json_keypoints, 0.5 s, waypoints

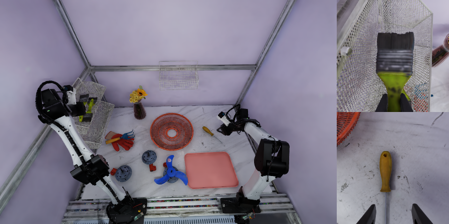R 438 -282 102, 45 41 -79, 67 -75 -1, 47. L 395 543 371, 77 11 -63, 17 -99 4, 16. Camera -109 88 906, 66 -1 -75, -1 -100 0
{"right": {"points": [384.5, -331.9, 197.5, 415.8, -257.4, 102.8, 460.3, -307.3, 101.8]}, "left": {"points": [303.3, 530.6, 446.5, 398.3, 525.7, 371.3, 392.4, 560.9, 369.9]}}

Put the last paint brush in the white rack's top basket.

{"right": {"points": [384.5, -331.9, 197.8, 415.6, -257.1, 103.1, 460.5, -307.5, 102.0]}, "left": {"points": [324.0, 536.0, 433.9, 416.5, 536.9, 356.8, 414.0, 556.7, 356.6]}}
